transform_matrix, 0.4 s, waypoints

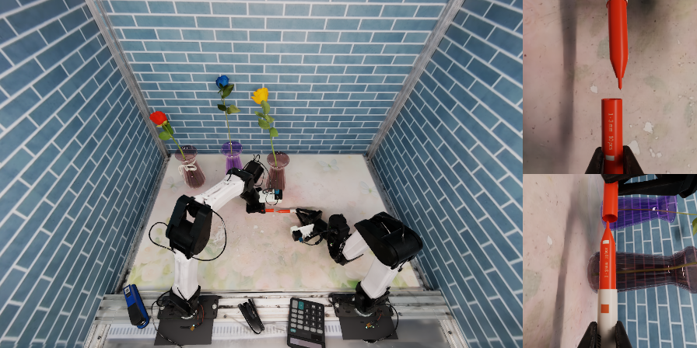R 331 -111 87, 73 66 -18, 23 1 97, 14. L 339 42 93, -2 -42 -91, -100 0 2, 14. Camera -125 65 888, 64 -2 -77, -1 -100 1
right matrix: -0.640 0.233 0.733 0.331 0.755 0.011 0.656 -0.111 0.145 0.972 -0.183 0.087; gripper: 0.014
left matrix: 0.010 -1.000 -0.018 0.339 -0.907 -0.002 -0.421 0.042 0.421 0.021 -0.907 0.093; gripper: 0.014

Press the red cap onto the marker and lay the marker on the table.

right matrix: -0.632 0.233 0.739 0.334 0.759 -0.002 0.651 -0.107 0.153 0.972 -0.176 0.086; gripper: 0.000
left matrix: 0.001 -1.000 -0.026 0.339 -0.906 0.010 -0.424 0.042 0.424 0.024 -0.905 0.093; gripper: 0.000
